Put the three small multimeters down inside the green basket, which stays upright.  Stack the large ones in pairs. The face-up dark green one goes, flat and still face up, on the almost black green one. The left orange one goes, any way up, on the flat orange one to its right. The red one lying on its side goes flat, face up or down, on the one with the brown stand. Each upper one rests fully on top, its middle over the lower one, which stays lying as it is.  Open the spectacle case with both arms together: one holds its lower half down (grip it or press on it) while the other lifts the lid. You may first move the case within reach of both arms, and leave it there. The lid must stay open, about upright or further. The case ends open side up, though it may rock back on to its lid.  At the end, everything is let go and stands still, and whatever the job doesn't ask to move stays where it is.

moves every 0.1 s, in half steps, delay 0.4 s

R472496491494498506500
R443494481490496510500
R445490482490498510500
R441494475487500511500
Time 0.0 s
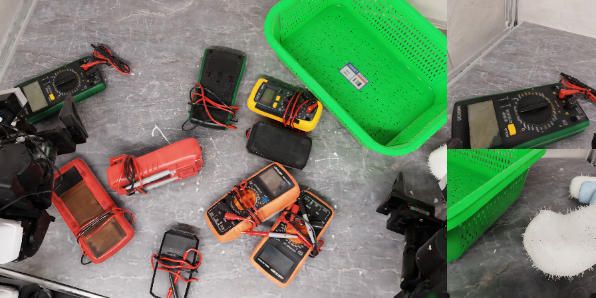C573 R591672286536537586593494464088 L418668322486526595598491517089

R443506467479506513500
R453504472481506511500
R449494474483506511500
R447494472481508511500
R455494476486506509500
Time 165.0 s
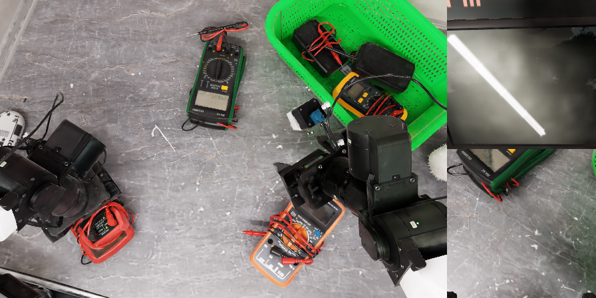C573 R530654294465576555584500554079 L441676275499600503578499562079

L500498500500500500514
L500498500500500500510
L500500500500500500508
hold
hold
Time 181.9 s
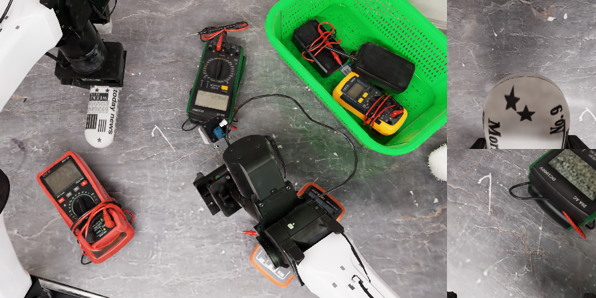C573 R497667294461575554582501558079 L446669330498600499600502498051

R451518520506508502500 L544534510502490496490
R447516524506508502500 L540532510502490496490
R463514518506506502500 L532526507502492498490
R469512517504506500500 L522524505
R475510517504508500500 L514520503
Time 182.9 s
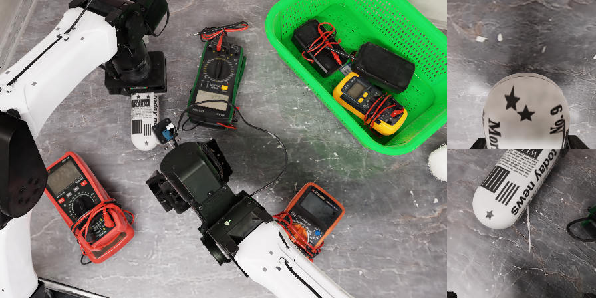C573 R479673296460572557582501557079 L461680332499600501600501506051

R479510515504504500500 L501532488494500500490
R481508513 L503528488
R487508511 L502524490
R493508512 L501522488
R495508512504506500500 L501520488
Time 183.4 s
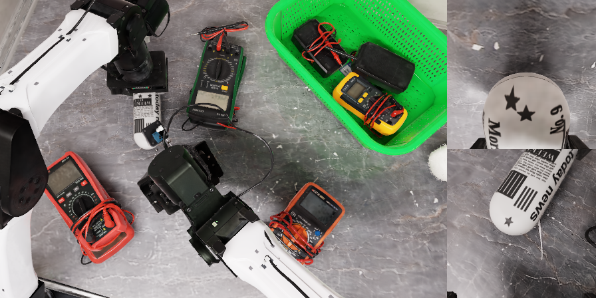C573 R475675296461572557583500556079 L461681333500600502600500507051

R495508512502506500500 L501520488
R498506508 L501518488
R498502506 L501516488
L500510492
L502504496
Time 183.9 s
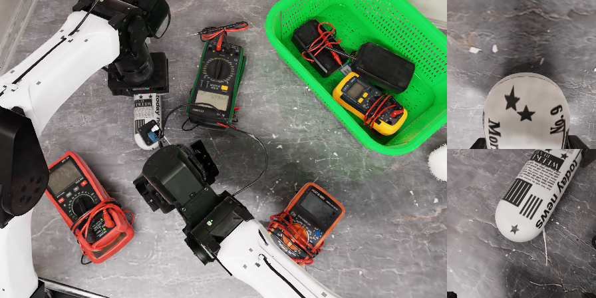C573 R473676297461571558583500556079 L461682333500600502600500507051

hold
hold
hold
hold
hold
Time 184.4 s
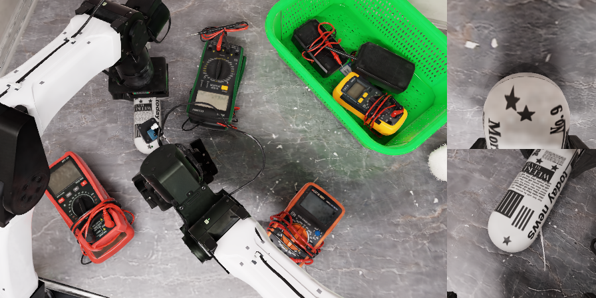C573 R473676298462571559584500554079 L461685331499600500600501507051

hold
R485520517500498500500
R473534533
R473534531
R477534529500496498500
R481524527
R477518531
R487514521
R493518514
R497518512
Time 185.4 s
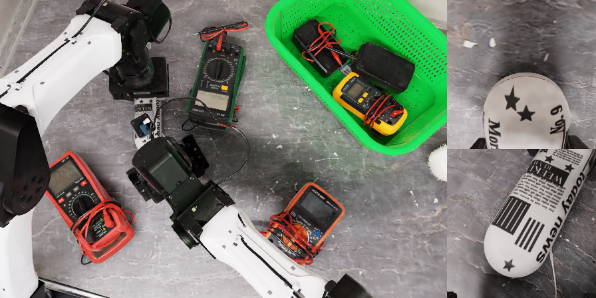C573 R468683303462572559584500554079 L461685331499600500600501507051

R495518514
R497514512
R498512510
R500510510
R497512512
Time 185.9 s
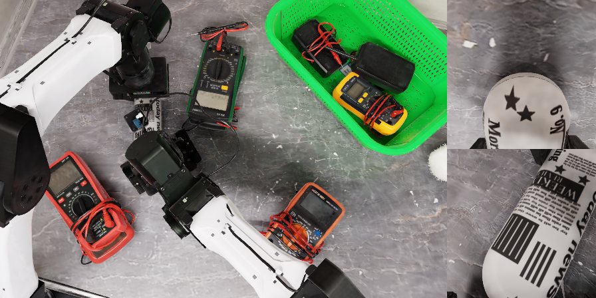C573 R465686306462571559584499555079 L461685331499600500600501507051

R497516512
R500514510
R504512506
R506512502
R506512500
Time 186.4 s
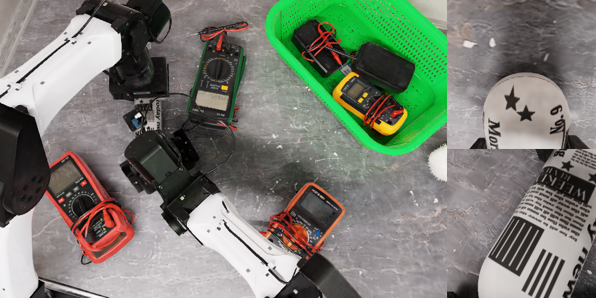C573 R464689307462571559584499555079 L461685331499600500600501507051

R506512500
R506512500
R506512500
R506512500
R508512498
R508512498
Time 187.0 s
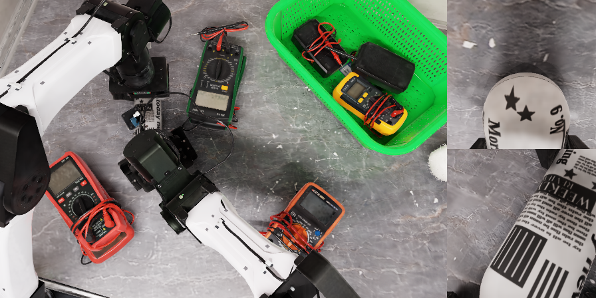C573 R463689308461570560583499555079 L461685332499600500600501507051

R508512496
R506512496
R506512496
R506510496
R506508496
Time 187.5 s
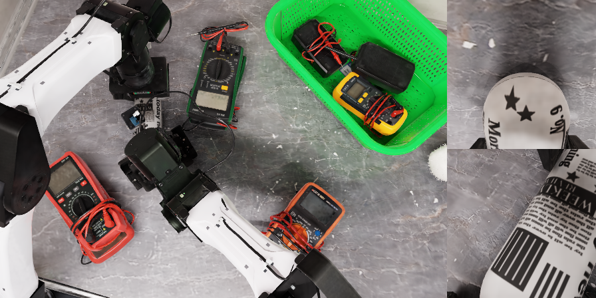C573 R463689308460570559583499556079 L461685332499600500600501507051

R506506496
R506506496498500498495
R506506496498500498495
R504506496498500498492
R504506494498500498492
R504506494498500498492
R504506494498500498492
R504506494498500498492
R502506492498500498492
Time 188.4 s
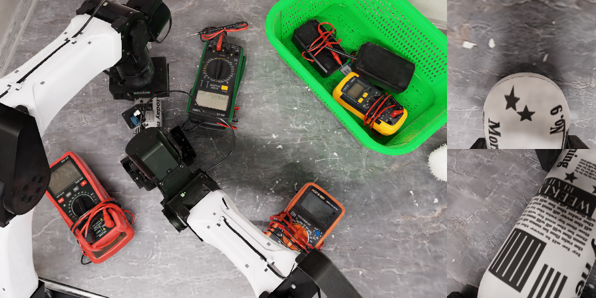C573 R463689309460570559583499556070 L461685332499600500600501507051

R500506492498498498492
R500506492498498498492
R502506492496498498492
R502506492498498498495
R502506492498498498495
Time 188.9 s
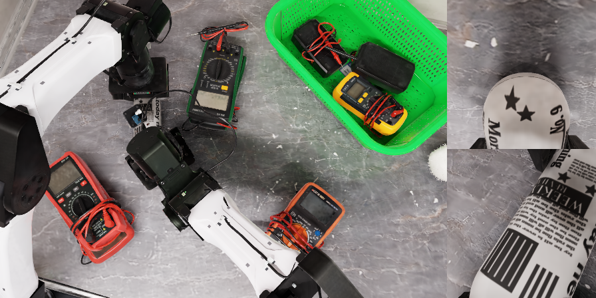C573 R464689309460570560583500556056 L461685331499600500600501507051

R502506492498498498506
R502506494
R502506494
R504506494
R504506494
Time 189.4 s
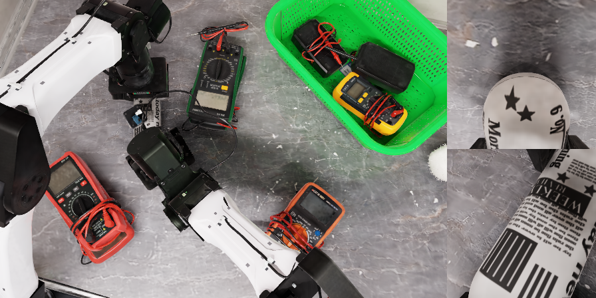C573 R464689309460569560583500556055 L461685331498600500600502507051

R504506494
R502506494
R502504494
R504506494
R504504496
R502504496
R502504496
R502504496
R502504496
R502504496
R502504496
R502504496
R502504496
R502504496
R502504496 L500498500500500492490
R502502496 L500496500501500484490
R502502498 L498492500503500472490
L500486500504502464490
R500504498 L502484498504504458490
L504484498504506454490
R500504498 L502482498506506448490
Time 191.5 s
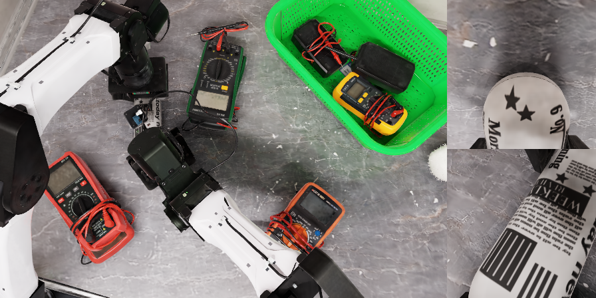C573 R464689309460569560583499556055 L461685331502600500600498508051

R500506498 L500482498506506444490
R500506498 L500482498507506442490
R500506500 L500482498507508440490
R500506498 L500482496509510440490
R500508498496504502506 L498482496511510438490
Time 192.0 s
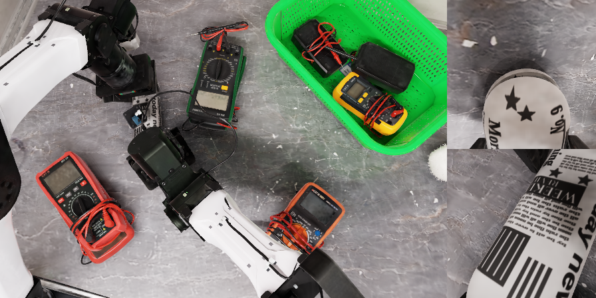C573 R464688309460569560582498557055 L460683331523597501597477510051

R498508498494504504500 L498482496513510440490
R498508498494504504500 L498484496513510440490
R500508498494504504506 L498484498513508442490
R498508498494504504500 L498486498513508442490
R498508498494504504500 L498486498512508444490
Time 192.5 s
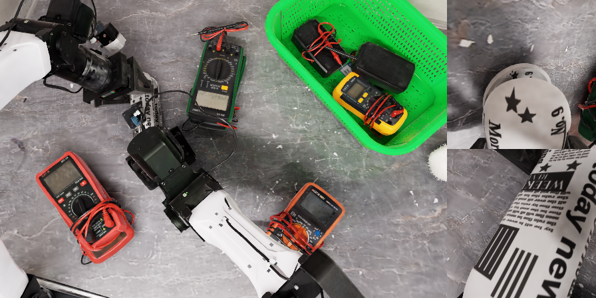C573 R464688309461569561582496557058 L459681331554584503583446512051

R498506498496502504500 L498486498510506446490
R496502504500500502506 L502488498510506460490
R498502504 L504490496507506474490
R496502504502498500506 L506490496507504484490
R494500504502498500506 L504492496505502488490
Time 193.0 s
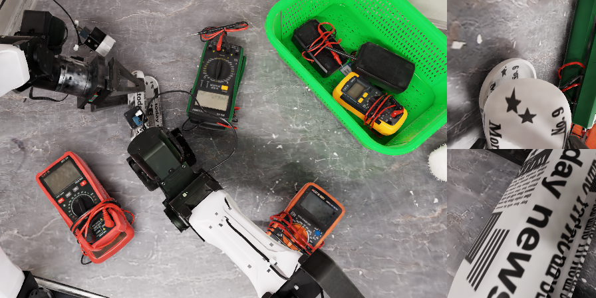C573 R465689309461571559583499556057 L457680331580560506560420508051

R494502504502498500527 L502494496502502490490
R494502502504498500528 L502494494502502490490
R498502506504500500516 L500498492500502494490
R506502510506502498500 L500504490
R506502510506502498500 L500506490
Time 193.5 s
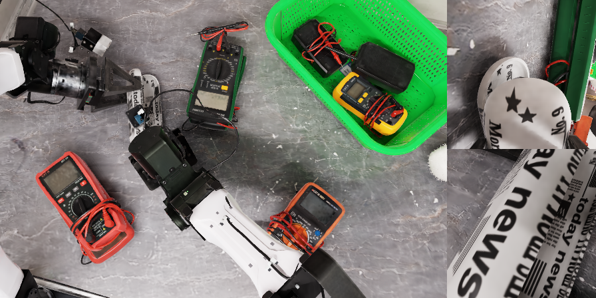C573 R465689309461571559583500556058 L456679332586551507550414506051

R506502510506502498500 L498506490
R510492502 L498506492
R514480493 L498504494
R519472487 L498504496
R521466483
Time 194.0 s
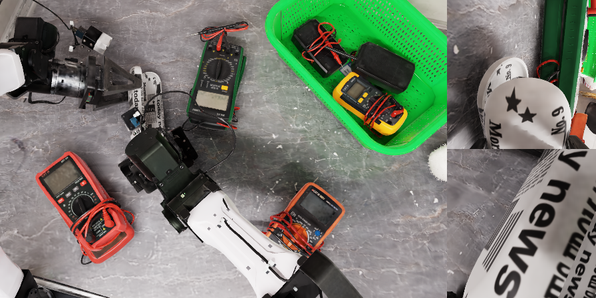C573 R463689307459571557582501557080 L457678332588547507547412502051

R517460487
R508456494504504502500
R504452498506504504495
R502446500508502504495
R502440502510502506492
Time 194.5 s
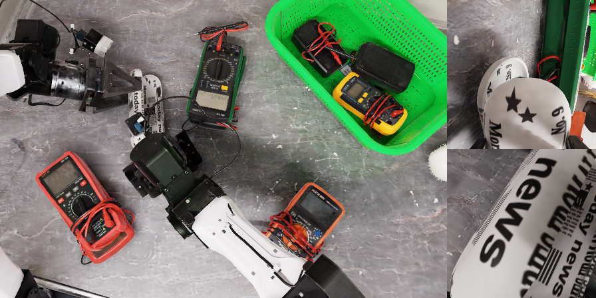C573 R466689305460572557582500558080 L457678331588547506547412504051

R500436504510502506492
R496432508512502507493
R491432512514502509500
R489432516516500509500
R487432517518500511500
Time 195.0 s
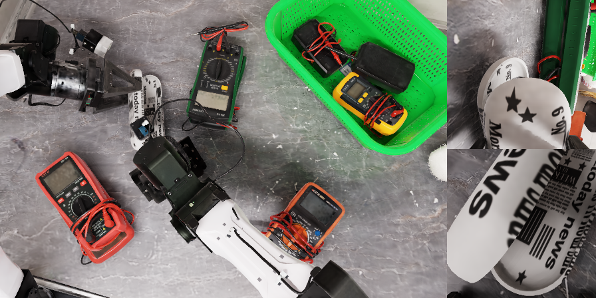C573 R469689302463575555582499557071 L457678331588547506547412504051

R487432517518500511500
R485432519518500511500
R485432521518500511500
R483436521518500511500
R481436523517500513500
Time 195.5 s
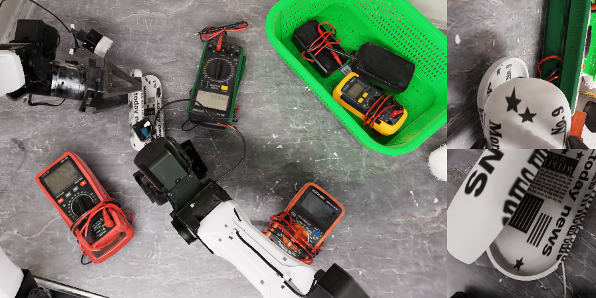C573 R470689301464576554583499556067 L457678331588547506547412504051

R481438523517500513500
R483446523516500511500
R485462519514500509500
R489480516510500506500
R494490510
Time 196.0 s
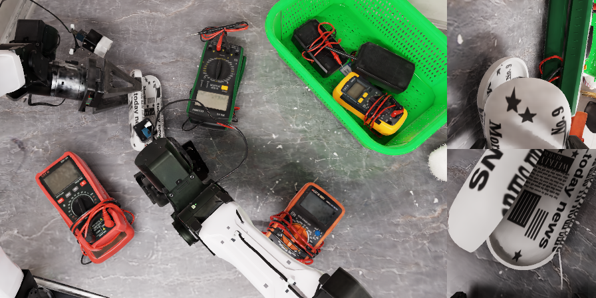C573 R470687300464576554583500556067 L457678331588548506547412505051

R496496506
hold
hold
hold
hold
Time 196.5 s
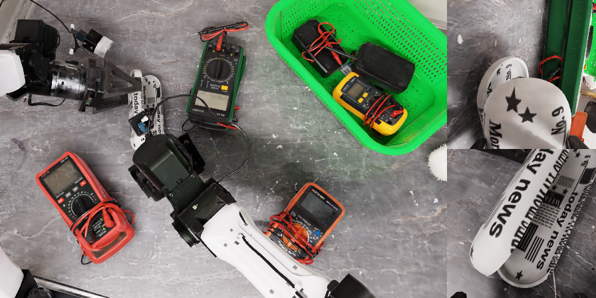C573 R468681303460571558582500557067 L457678331588548506547412505051

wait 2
R500504500498500498460
R500504500498500498460
R500502500498500498460
R500506498498500498473
R502508498498500498484
R502508498
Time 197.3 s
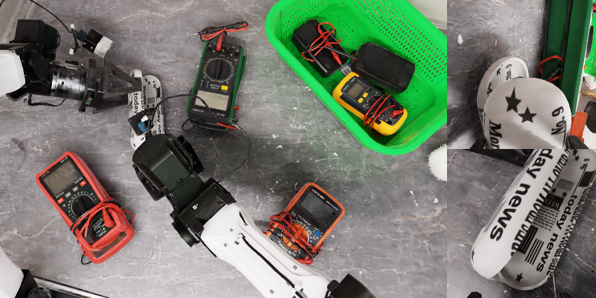C573 R468680303460570559582500557037 L457678331588548506547412505051

R502508498
R502508498
R497506512
R493504526
R488506540
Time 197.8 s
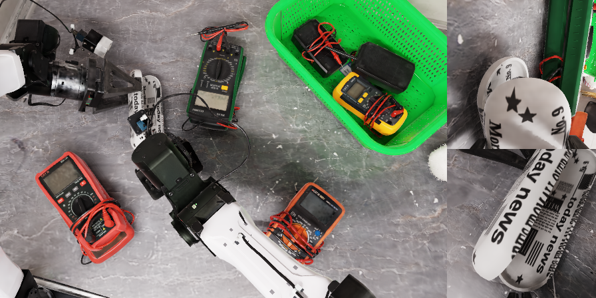C573 R468680303460570559582500557000 L457678331588548506547412505051

R488518546
R498540536494500496500
R501554524492500496500
R502560506492498498500
R500562498494496498500
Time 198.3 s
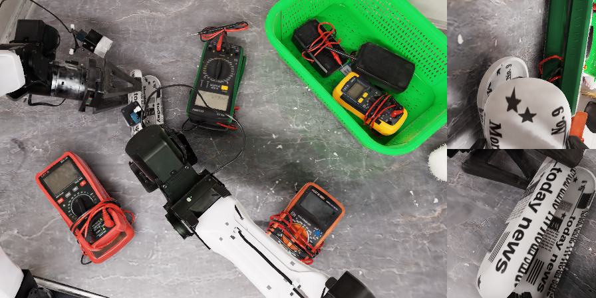C573 R465677307459568560582499557000 L457678331588548506547412505051

R498556498
R498554498
R500550496
R502544494
R504538494
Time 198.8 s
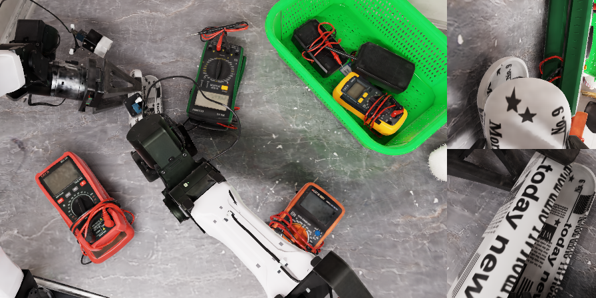C573 R465683312462570560583498555000 L457678331588548506548412504051

R504534494 L498498502500500490490
R504534492 L496496502501500480490
R504532494 L496488500501500468490
R504522496 L492478500504500460490
R504516496 L494474500506500460490
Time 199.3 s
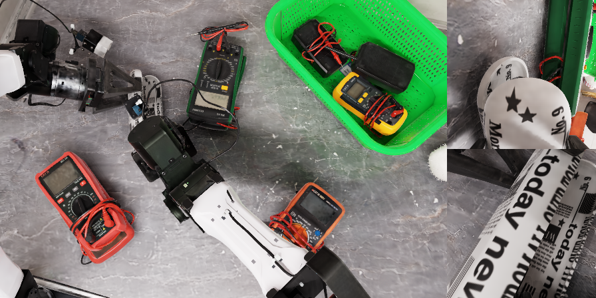C573 R465685312461569561583498556000 L457678331588548506547412504051

R504512494 L494472500504500458490
R506512494 L498468500504500462490
R504512494 L500468500504500464490
R504512494 L500468500503500474490
R504510494 L502470500501500480490
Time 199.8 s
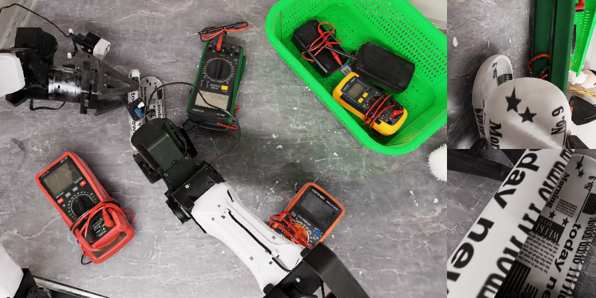C573 R465688312460569560582499557000 L456678331594533506533406504051

R504510494 L502472500501500484490
R504510494 L502472500501500484490
R504510494 L502474500499500486490
R504510494 L502474502499498486490
R504510494 L502476502497498486490
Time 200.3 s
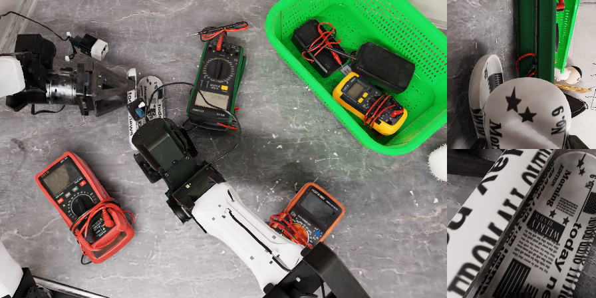C573 R465688312460569560583499556000 L456677331597523507523403501051

R504510494 L502476500497498488490
R504510492 L502480498496500490490
R504512492 L500484498496500492490
R504512492494500496500 L500488498498500494490
R504514490494500496500 L500490498
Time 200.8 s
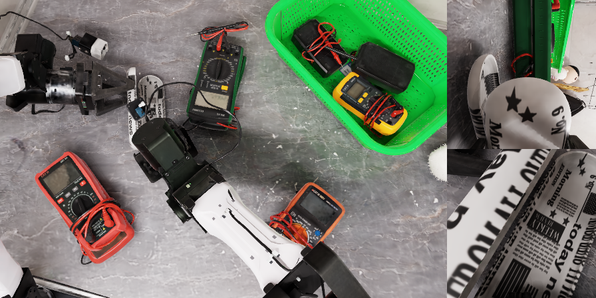C573 R465688313459569560583499556000 L456676331598521507521402501051

R504514490494500496500 L500494498
R504514490494500496500 L500494498
R504514490494500496500 L500496498
R504514490494500496500
R504514490494500496500
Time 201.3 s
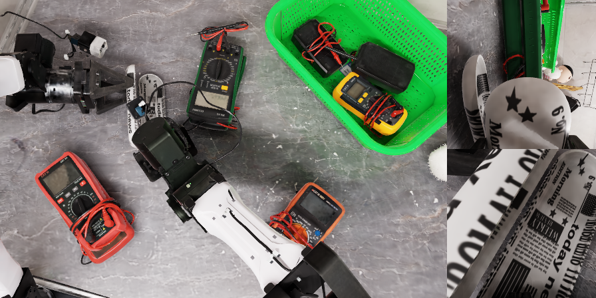C573 R465687313459568561583499556000 L456675331598517507517402499051

R504516490494500496500
R504516490494500496500
R504516490494500496500
R504516490494500496500
R504514490494500496500
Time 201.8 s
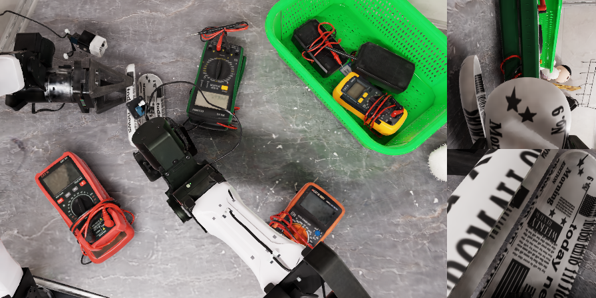C573 R465687313459568561583499556000 L456674331598516507517401500051

R504516490494500496500 L500502498498500502520
R504516490494500496500 L500500498498500502520
R504516490494500496500 L502502498498500502518
R502510494 L500512504508500508500
R502508496 L500514504512500511500
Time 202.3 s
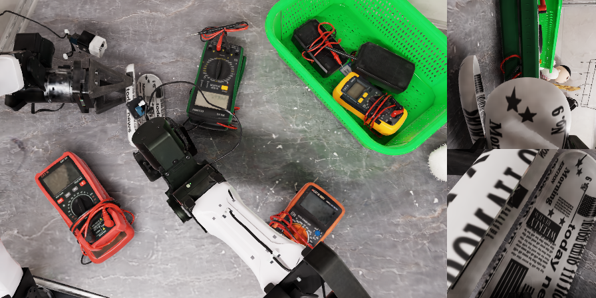C573 R465687313459568561583499556000 L456674331598516507516401500052

R502508496 L500514504512502511500
R502508496 L500512502512502509500
R502508496 L498510504512500509500
R502508496 L480506503510500508500
R502508496 L462502500506500506500
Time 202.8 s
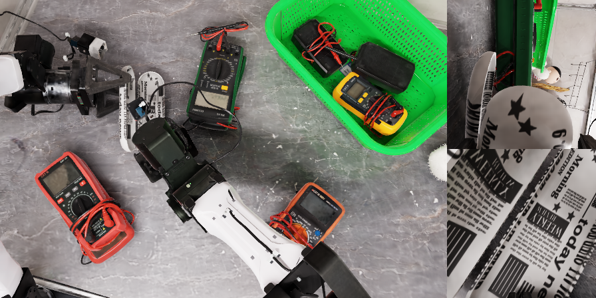C573 R465688313460569560583499556000 L456673330599513507512401507070

R502508498 L446494498502500506500
R504508498 L436494495498500506500
R502506498 L447488482489500518500
R502506498 L461478472483502529500
R502506498 L473462473482504541500
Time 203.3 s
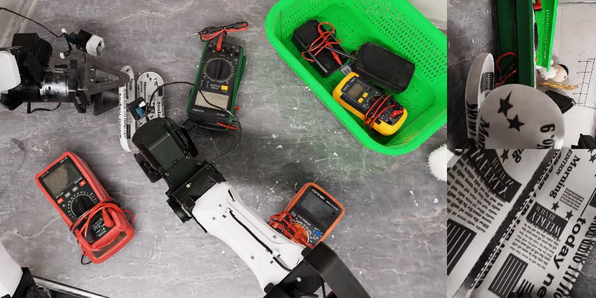C573 R465688312460569560583499556000 L455672331599516507516401501070

R502506498 L473436479486504547500
R504494494 L473428487488502552500
R506480492 L470434489486500551500
R509468488 L477468485482498539500
R511456486 L485496483479498525500
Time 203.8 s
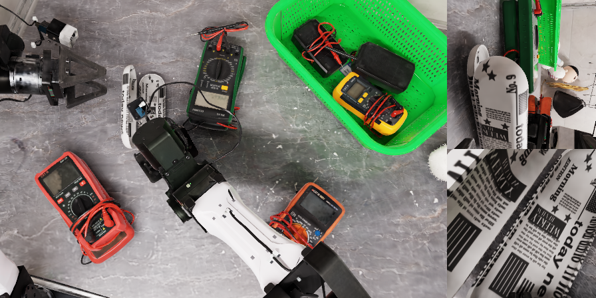C573 R465688312460569560583499556000 L444665331596528508528404499070

R519432477 L491516484479498513500
R523410469 L493518488484498509500
R525388467504500502515 L494512492488500505500
R517372473510500506515 L496512494490500506500
R507368482514500511512 L498508496492500504500
